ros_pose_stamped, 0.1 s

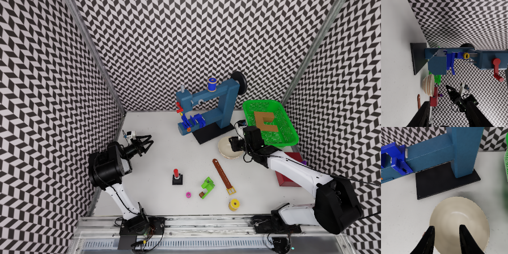R 367 -147 168, 74 27 -62, 22 -96 -15, 35. L 385 298 154, 60 -80 0, -1 0 100, 45. Camera -120 72 884, 63 1 -78, -1 -100 -2
right_pose: {position: {x: 0.3673, y: -0.1472, z: 0.1681}, orientation: {x: -0.898, y: -0.071, z: -0.419, w: 0.115}}
right_gripper: {position: 0.0349}
left_pose: {position: {x: 0.3851, y: 0.2976, z: 0.1537}, orientation: {x: 0.671, y: 0.223, z: 0.228, w: 0.669}}
left_gripper: {position: 0.0446}

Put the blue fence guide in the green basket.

right_pose: {position: {x: 0.3899, y: -0.1085, z: 0.1871}, orientation: {x: -0.845, y: -0.107, z: -0.508, w: 0.126}}
right_gripper: {position: 0.0337}
left_pose: {position: {x: 0.3850, y: 0.2975, z: 0.1539}, orientation: {x: 0.671, y: 0.222, z: 0.228, w: 0.669}}
left_gripper: {position: 0.0448}
